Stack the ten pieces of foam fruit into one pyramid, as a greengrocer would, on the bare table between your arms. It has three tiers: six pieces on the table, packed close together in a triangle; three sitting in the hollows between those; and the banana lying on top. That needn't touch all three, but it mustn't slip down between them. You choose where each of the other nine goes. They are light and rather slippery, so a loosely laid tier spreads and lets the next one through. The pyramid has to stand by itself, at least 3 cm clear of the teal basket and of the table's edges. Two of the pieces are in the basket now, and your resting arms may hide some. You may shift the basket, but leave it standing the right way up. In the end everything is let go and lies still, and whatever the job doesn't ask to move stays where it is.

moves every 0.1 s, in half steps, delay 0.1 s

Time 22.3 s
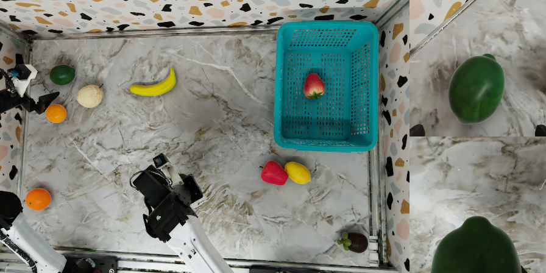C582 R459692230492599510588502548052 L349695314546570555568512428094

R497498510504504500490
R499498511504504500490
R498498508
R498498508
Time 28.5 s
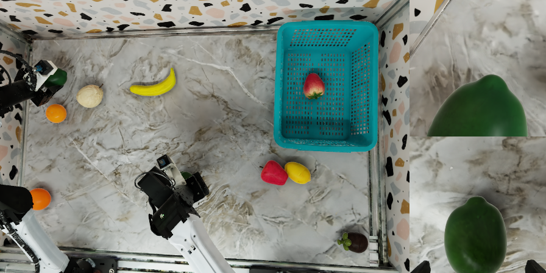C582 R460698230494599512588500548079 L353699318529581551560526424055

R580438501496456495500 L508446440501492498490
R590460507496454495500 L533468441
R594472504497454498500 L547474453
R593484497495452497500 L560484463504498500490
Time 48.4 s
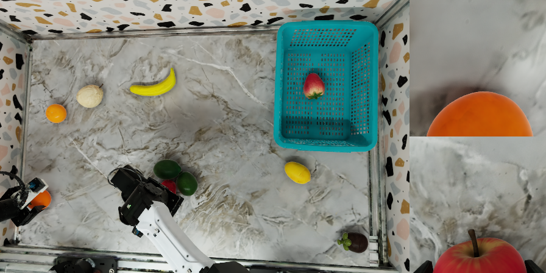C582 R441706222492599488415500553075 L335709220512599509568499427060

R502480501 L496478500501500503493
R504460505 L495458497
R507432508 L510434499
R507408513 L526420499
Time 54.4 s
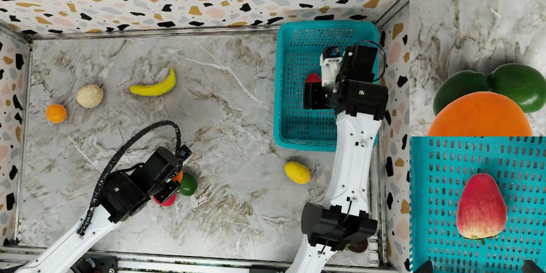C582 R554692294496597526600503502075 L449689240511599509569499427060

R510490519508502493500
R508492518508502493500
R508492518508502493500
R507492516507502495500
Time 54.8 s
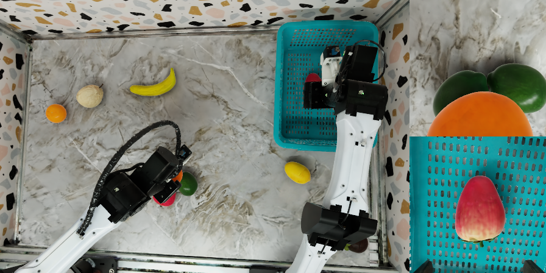C582 R555692295497596527600502501075 L449689240511599509569499427060

R505494507
R503496504
hold
hold
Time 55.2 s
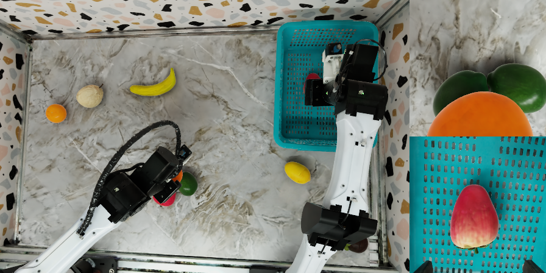C582 R556691297499595530600500500075 L449689240511599509569499427060

R499498497
R499498497
R497498496
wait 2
R500494500
R500492500
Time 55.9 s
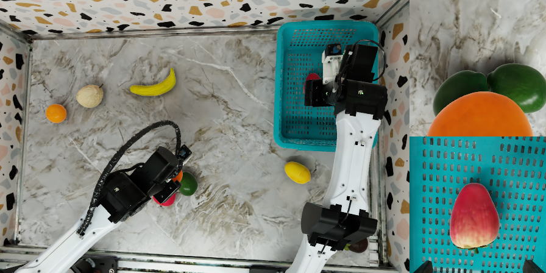C582 R556692297499596529600501500075 L449689240511599509569499427060

R500492500
R498514508 L516512516
R498536515 L533526530
R498554520500502500500 L551538544
R498568524 L562554553
R496572523 L558566548
R495574518 L550562542
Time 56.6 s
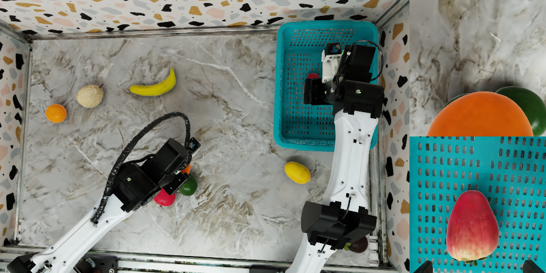C582 R556696299500595531600500499075 L455692246512599509568499427060

R495562513 L540550534
R496548511 L530546524
R496542511 L522544514
R497538510 L516546509
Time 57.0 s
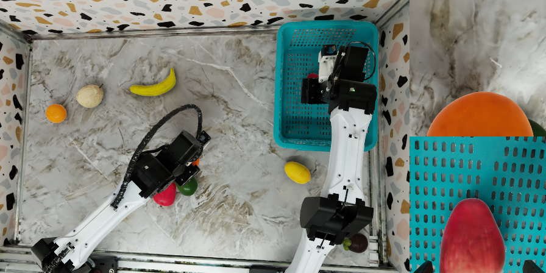C582 R556701300500595530600501499075 L460698250511599509568499427060

R496540507 L514552508
R496536507 L509550505
R494530506 L507550504
R495528504 L504548500
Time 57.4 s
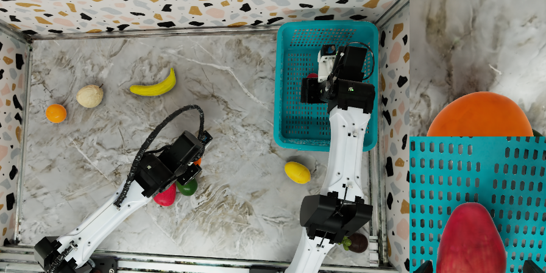C582 R556703301500595530600501499075 L461701250512599510568499426060

R495526504 L501550498
R495526504 L501548498
R495526504 L504540500
R496524503 L507528504
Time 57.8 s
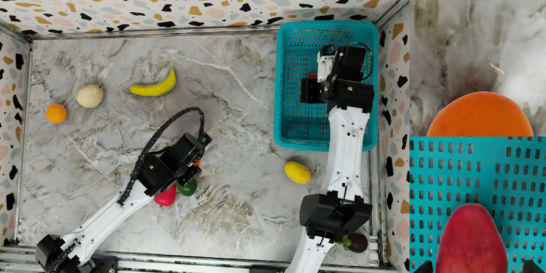C582 R556704301500595530600501499075 L460705249511599509568499426060

R498512503 L509522505
L507520504
R503494504 L507520504
R501492503 L507520504
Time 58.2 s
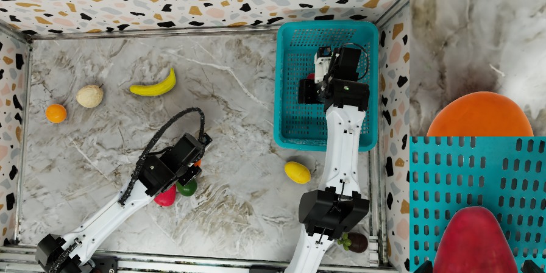C582 R556707301499596529600501500075 L460705249512599509568499426060

R502496501 L505520503
R502496501 L502520501
R500496500 L499516502
R502496501 L500508500
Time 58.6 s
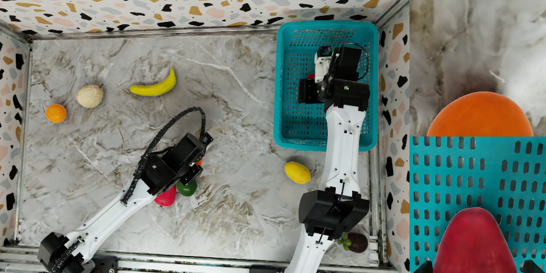C582 R556707301500596529600501500075 L461707250512599509568498427060

hold
hold
hold
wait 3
R500496500500502500493 L499500502500500500521
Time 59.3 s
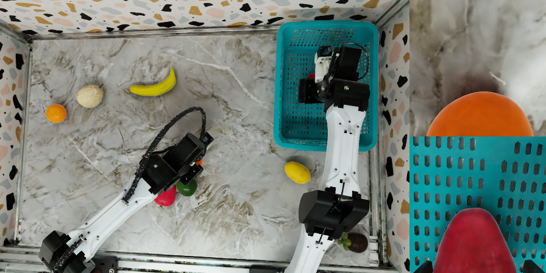C582 R556707302500596529600501500075 L461708250512599509568498427060

R500498500500502500493 L500500500500500500521
R500498500500502500486 L499500502500500500514
R499500497500500500486
R499500497500500500486
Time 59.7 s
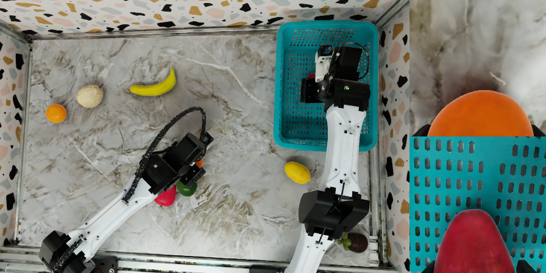C582 R556707302500596530600501499061 L461708250512599509568498427080

R499500497500500500486
R499502497500500500486
R499500497500500500486
R499500497500500500486
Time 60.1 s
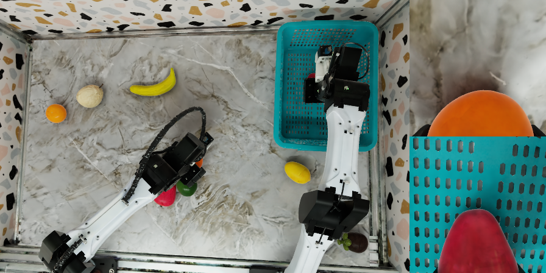C582 R556707302500596530600501499049 L461708250512599509568498427080

R499496497500500500493
R499496497500500500493
R499476493500500500493 L497480498
R499456490 L496460495
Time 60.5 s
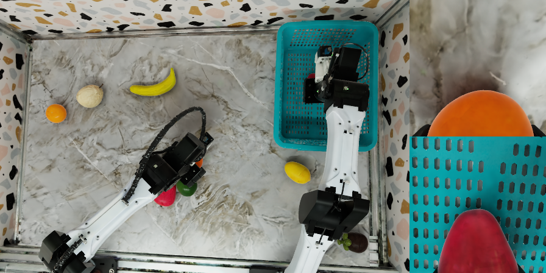C582 R556707302500595530600501499049 L461708250512599509568498427080

R499428486 L493434492
R500404484 L491408492
R501382487505496498490 L476396498501502498514
R499380486511490497490 L462388502502506497514
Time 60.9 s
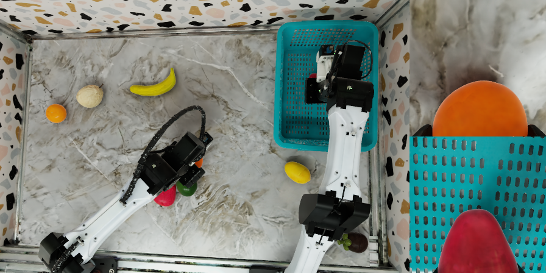C582 R555700301500596529600501499049 L460704249510599507568498427083

R497390477509486496490 L445396513503506495508
R495390476512482495490 L428410526503504495500
R497388480515482494490 L420430533503504495500
R498386483516480495490 L420446536503504495500
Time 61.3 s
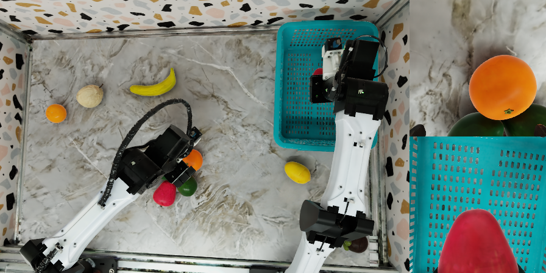C582 R555686299501594534600498503049 L452694253511599508569498427093

R493390480515480497490 L424454533504506493500
R489390478515478497490 L426460530504506493500
R468406464508474498490 L426464530504506493500
R449418453503470499490 L429466533504506493500
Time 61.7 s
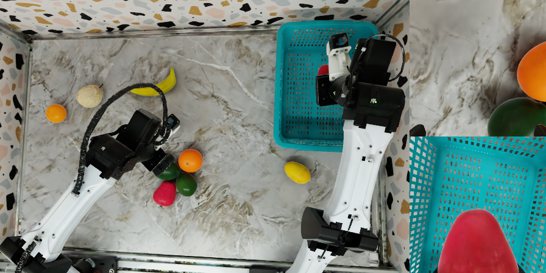C582 R555674297501592539599495509049 L441691260512599508570497428093

R431444443493466501490 L429466533504506493500
R419468441485464503490 L430464534506506494500
R410494440479460504490 L430464534507506492500
R412510437474460506490 L432462535507508492500
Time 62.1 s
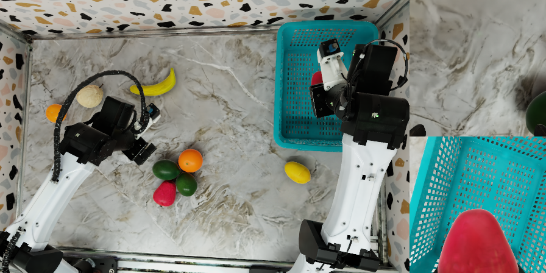C582 R547665290497593536597494523049 L427691268513599508571496430093

R415508434481462505490 L433462538508508491500
R419498436488462505490 L435462542509508491500
R418492438497460505490 L436470540507508492500
R419484457509460505490 L436476537506508494500
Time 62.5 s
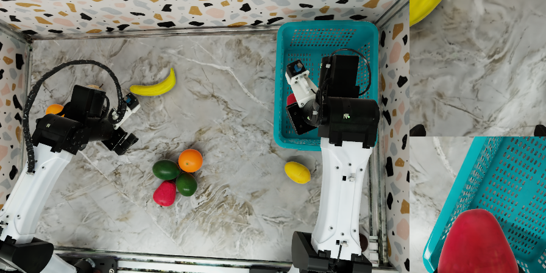C582 R535670278491597520592500540049 L415688275516598511571497430093

R418488463510458506490 L436486537503508495500
R418494466510458506490 L435496535500508496500
R419498468510458506490 L435496535500508496500
R419500464509458505490 L435494535500508496500
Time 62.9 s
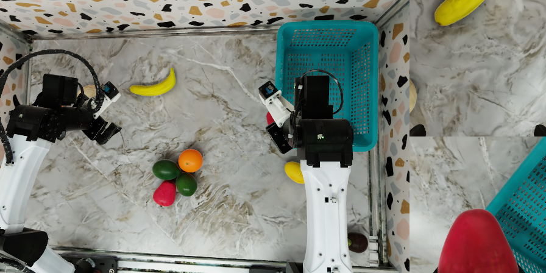C582 R523670269487597518583501556049 L403686283517597515571498430093

R418498463508456507490 L435490535502508497500
R419496461508456507490 L435490535503510495500
R418498459507456508490 L437494531501510494500
R419500457507456508490 L435498530500510496500
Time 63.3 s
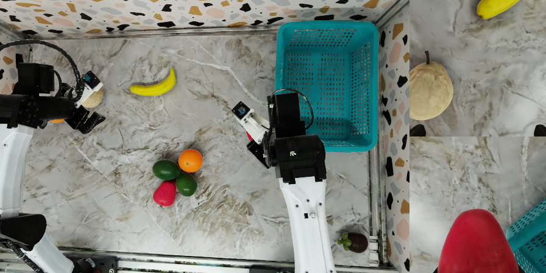C582 R512673262483597516570500571049 L391685291518597517571499430093

R417502456505454507490 L438504529500510496500
R417502456505454507490 L440510526500512496500
R418502454505454507490 L451518518503512495500
R419504452502454508490 L462524511506514494500
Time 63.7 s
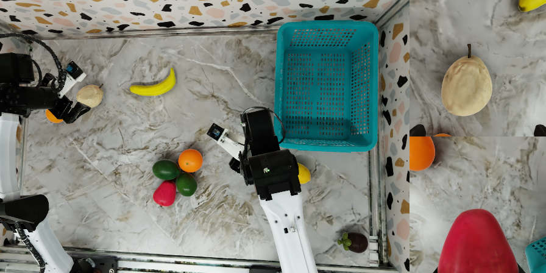C582 R500675254479597513553500585049 L379687299519596520570501429093

R419504452502452508490 L480526503501514494500
R419508452502452508490 L492520509501514494500
R420518451502452508490 L503500515505512496500
R424522451501454510490 L506500506502508497500
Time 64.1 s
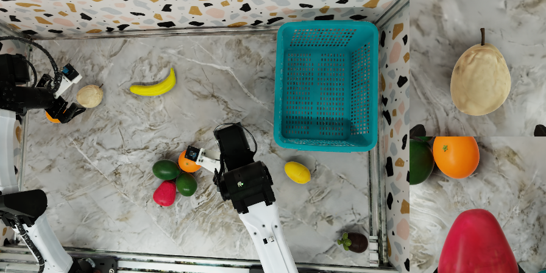C582 R488677246477597508533500594049 L374692300520596519568501426093

R447514468501466510490 L509500491497506496500
R455520477501472510490 L509498489497504496500
R463524484502476508490 L508492491498504495500
R462530481501476507490 L506490494500504496500
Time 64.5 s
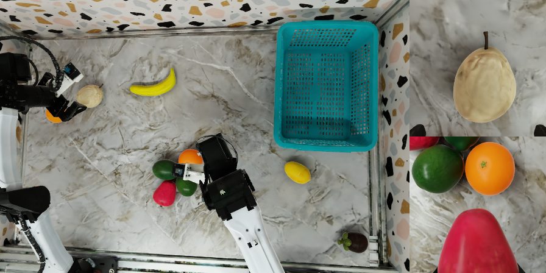C582 R481682241475597505518500598049 L374694300520596518566500425093

R467518486501480507490 L506484497
R476516493500484509490 L505484498
R483520497498486508490 L503486499
R487526495496488507490 L501486498
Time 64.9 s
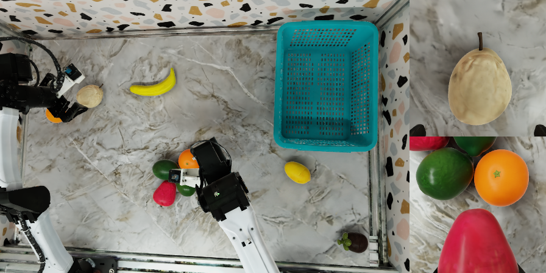C582 R478686239474596504511499599049 L375694300522596517565498424093

R487526495496490507490 L500486500
R489526496495490504490 L500486500
R489526496495490504490 L500486500
R489526496494490506490 L499486502
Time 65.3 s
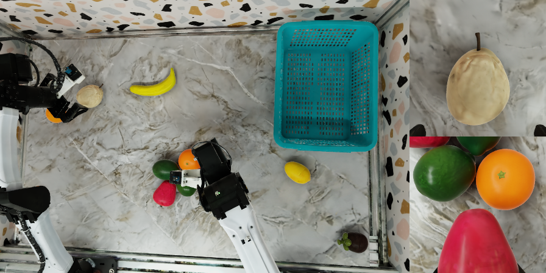C582 R478689239473596505508498600049 L375694300523596517565498424093

R490530494493490505490 L499490502
R490526494493492505490 L500496500
R490520494493494505490
R491518492491494504490
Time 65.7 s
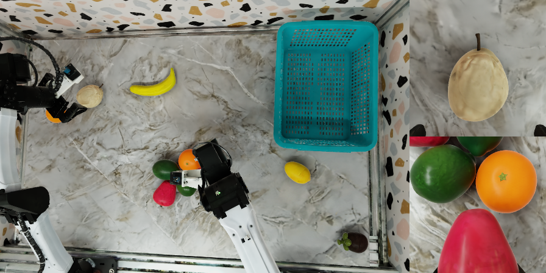C582 R478690240472596505506496600049 L375692300523596518565499424093

R491516492491494504490
R491516492492494502490 L499506502
R491516492492494502490 L499506502
R492514493492496502490 L499506502
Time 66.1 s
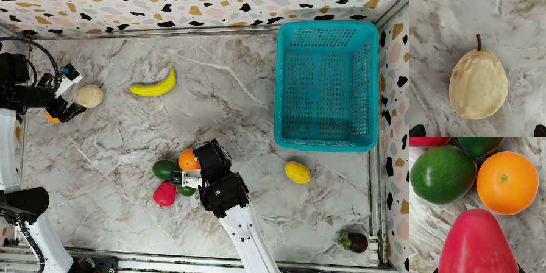C582 R477691239471596504505497600049 L375691300523596518565499424093

R496508495495498502490 L499506502
R497500498 L499506502
R498496499 L499506502
L499506502
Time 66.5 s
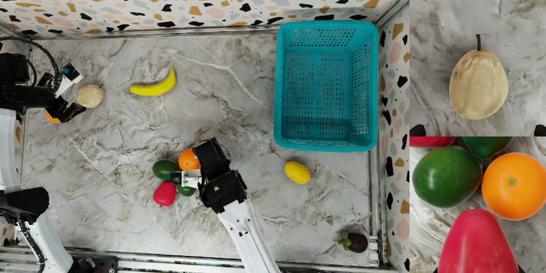C582 R477693239470596501504500600049 L375691300523596518565499424093

L499506502
L499506502
L499504502
R499496502 L499506502
L500504500
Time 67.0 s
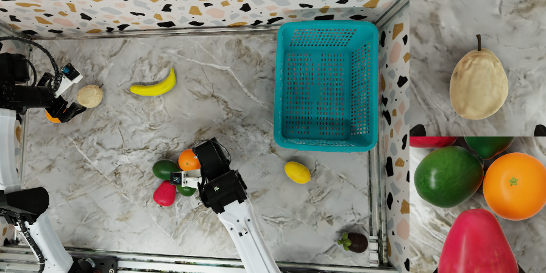C582 R477693239471596501504500600049 L375691300523596518565499424093

L500504500
L500504500
L500504500
R507524499 L504530505
R513544498 L510548510
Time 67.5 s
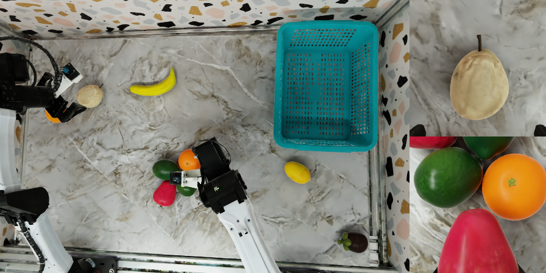C582 R477692239470596501504500600049 L375692300523596519565499424093

R515552497 L510554510498502499500
R511556497 L510538515
R503548504 L513534519
R499544506 L515540511
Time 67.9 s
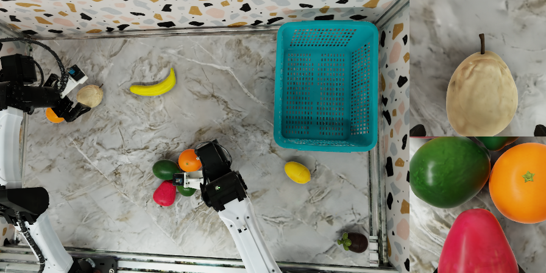C582 R477698237471596500504501600049 L375698301523596518565499424093

R500540504 L516536509
R501532503 L513534505
R499530502 L511532504
R498528499 L511534501
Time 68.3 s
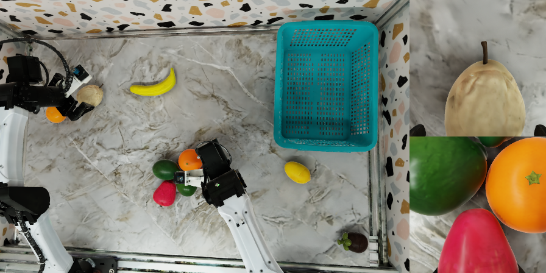C582 R477702239470596501504500600049 L376702302523595520564500423093

R499530497 L512536502
R497532496 L513540501
R496528495 L513540498
R498524495 L512538495493500501500
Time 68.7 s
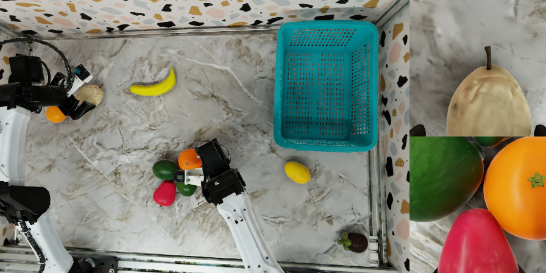C582 R476704239470595501503500600049 L376702304523595521564501423093

R501518494 L510534494493500501500
R503516495 L507530495493500501500
R504516493 L507528495494500499500
R504516493 L506526494494500499500
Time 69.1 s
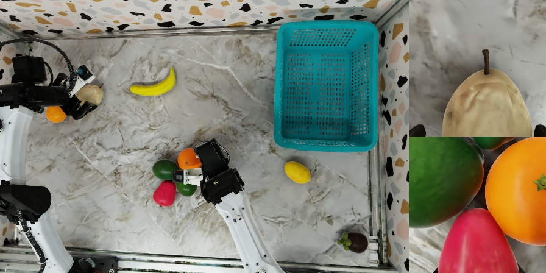C582 R475705239470595502503499600049 L377704304523595520564501423093

R504514493 L505520496
R504508497 L505512496
L504506497
hold
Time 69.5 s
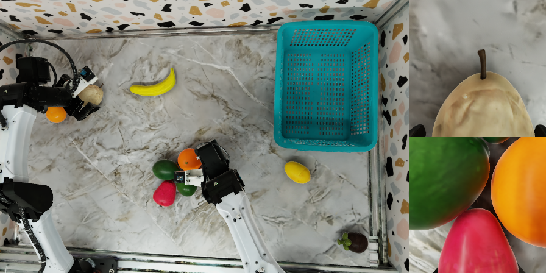C582 R476707238470595501504500600049 L378707303523596518564499423093

hold
hold
hold
hold
hold
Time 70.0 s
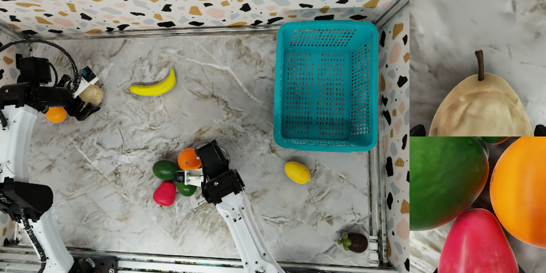C582 R476707239470595501504500600049 L378708303523596518564499423093

hold
R502500501500500500519 L500498500500500500493
R502500501500500500519 L500498500500500500493
R502500501500500500513 L500498500500500500486
L500498500500500500486
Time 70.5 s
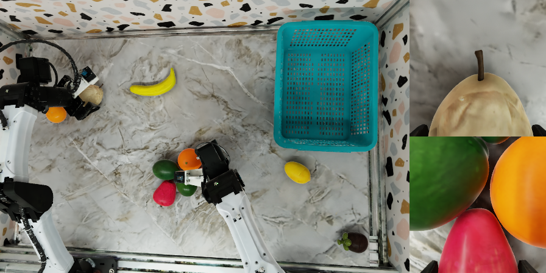C582 R476707239470595501504500600066 L378708303523596518564499423084

L500498500500500500486
L500498500500500500486
L500498500500500500486
L500498500500500500486
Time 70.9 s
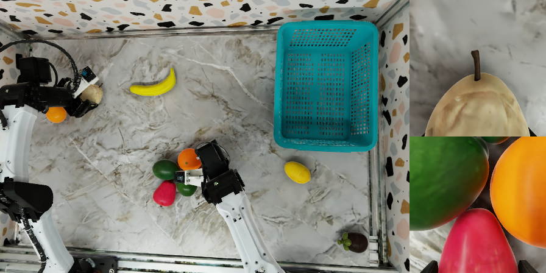C582 R476707239470595501504500600066 L378708303523596518564499423064

L500498500500500500486
L500498500500500500486
L500498500500500500493
L500498500500500500493
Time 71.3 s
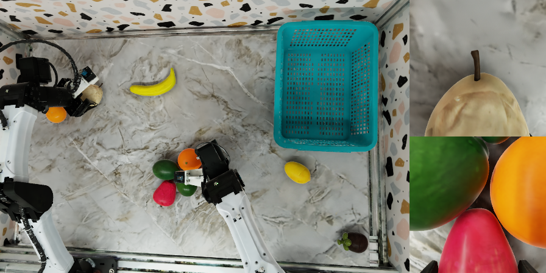C582 R476707239470595501504500600066 L378708303523596518564499423060

R505480498 L500478500500500500493
R513462498 L500456500
R528440491 L513438489
R542420491 L526430473
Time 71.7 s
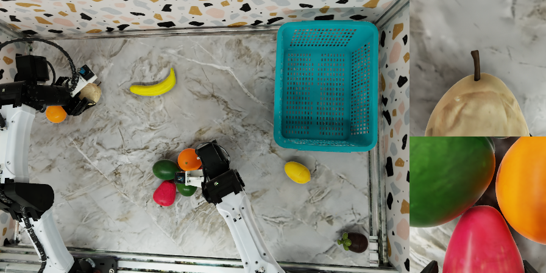C582 R477707237471596499504503600066 L378704304523595519564500423060

R554414489506514501511 L545442452493488501490
R559420480504528500511 L560426446494476503490
R565442470502540497506 L567416450499466506490
R571464459497550494500 L563416464505460507490
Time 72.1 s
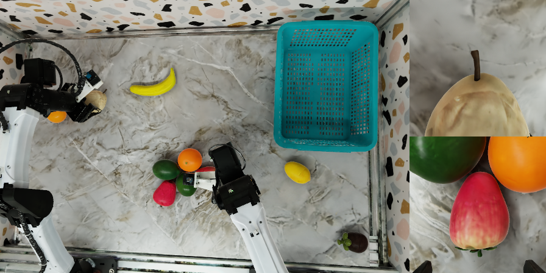C582 R485697236471596503512501599077 L385702295522597510568492427060

R573476460495554493500 L559432464505456507490
R572476465497556494500 L553450463502454508490
R569476470500558496500 L550456459502452508490
R569478470500558496500 L552456460505452507490
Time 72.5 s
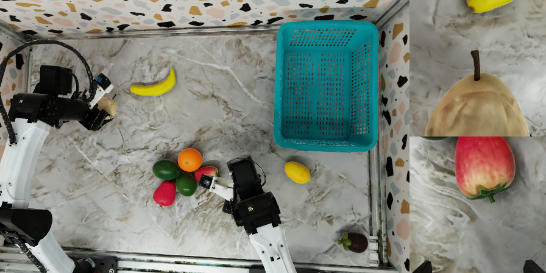C582 R496695229476597506537504593077 L397696287517598509580492440060

R565480470502558497500 L553452459507452508490
R564482472502558497500 L554448461509452508490
R562482471502558497500 L554448461511454509490
R563482473502560497500 L552452460509454508490
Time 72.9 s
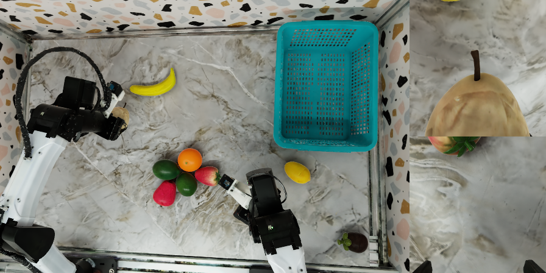C582 R506694224481597511562504579077 L409694278512599509590493457060

R561482472502560497500 L551454458512454507490
R561484472502558497500 L551456458512454507490
R559486473502558497500 L549456454512454507490
R559486473502558497500 L551454458515454506490
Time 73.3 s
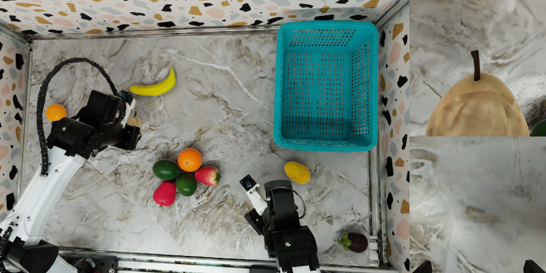C582 R516693219486598515582503557077 L420691270507599510596496473060

R556486474502558497500 L547456453513454505490
R556486474502558497500 L546458450512454507490
R554488473502558497500 L544458449515454506490
R554488473502558497500 L543458448515456506490
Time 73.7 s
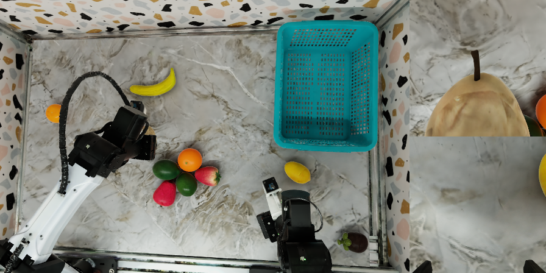C582 R523692216491598518594502535077 L431689263503599513599498488060

R552490472504558497500 L543458448518456505490
R551488474505558496500 L542458450518456505490
R551490474505558496500 L541462452519456504490
R550488476505558496500 L542464455520456502490
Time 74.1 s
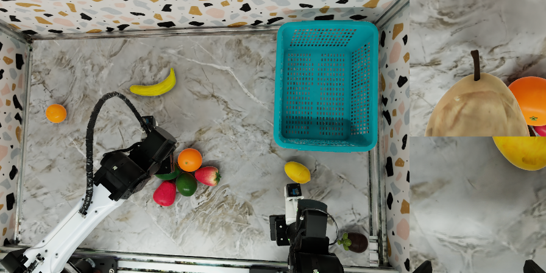C582 R532691211498598519600501503077 L443687252498599517600501507060

R550490476503558495500 L535476467521458500490
R550490476503558495500 L527488476521462500490
R550490476505556496500 L510500490520464502490
R550490476505558496500 L499512502517468503490
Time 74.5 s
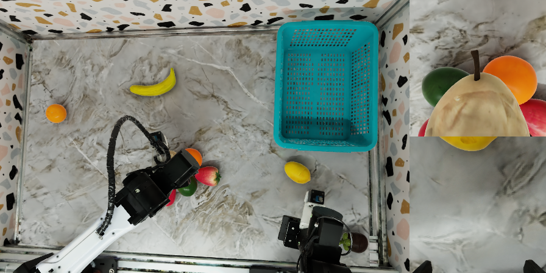C582 R539691208505598519597500475077 L452686244496598521597499523060

R549488475506556494500 L489512508513476505490
R548488476504556493500 L485508510510484506490
R548488476504558493500 L484502512510492506490
R550490476504558493500 L485502510508496507490
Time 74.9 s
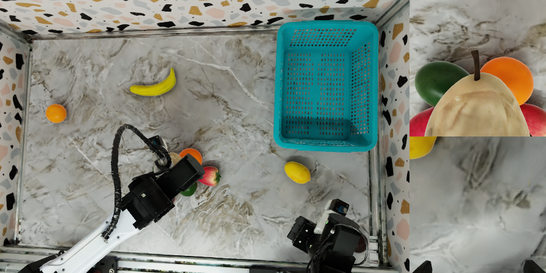C582 R545690204510598517587500452077 L453687243494597524594497533060

R550488476507558492500 L484502507507496508490
R550488476507558492500 L484500507507498508490
R549486477505556491500 L487500507506498506490
R550486476505558491500 L489502503504500505490
